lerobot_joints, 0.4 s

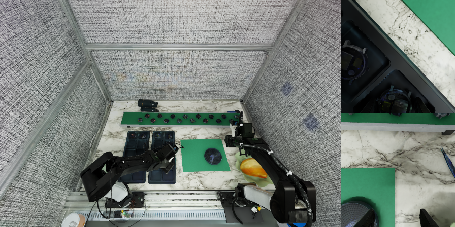R joints 0 67 43 -33 0 1, 297 -304 115, 55 0 -84, 0 -100 0, 52. L joints -52 84 36 -19 -3 -8, 190 78 20, 29 -27 -92, -69 -72 0, 43. Camera -131 69 885, 64 -1 -77, -1 -100 1
{"right_j1.pos": 0.1, "right_j2.pos": 66.7, "right_j3.pos": 42.6, "right_j4.pos": -32.8, "right_j5.pos": 0.0, "right_j6.pos": 0.5, "right_grip.pos": 56, "left_j1.pos": -51.6, "left_j2.pos": 83.5, "left_j3.pos": 35.7, "left_j4.pos": -18.9, "left_j5.pos": -3.2, "left_j6.pos": -7.6, "left_grip.pos": 46}

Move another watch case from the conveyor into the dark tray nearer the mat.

{"right_j1.pos": 0.1, "right_j2.pos": 66.7, "right_j3.pos": 42.6, "right_j4.pos": -32.8, "right_j5.pos": 0.0, "right_j6.pos": 0.5, "right_grip.pos": 56, "left_j1.pos": -51.3, "left_j2.pos": 79.3, "left_j3.pos": 40.8, "left_j4.pos": -28.7, "left_j5.pos": -2.8, "left_j6.pos": -7.4, "left_grip.pos": 45}
